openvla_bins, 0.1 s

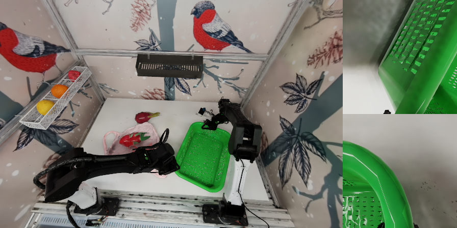R 213 81 890, -55 42 72, 43 -59 68, 20. L 27 284 713, 60 42 68, 78 -49 -39, 20. Camera 814, 0 -64 -77

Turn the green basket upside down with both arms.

128 128 128 128 128 128 47 128 128 128 128 128 128 0
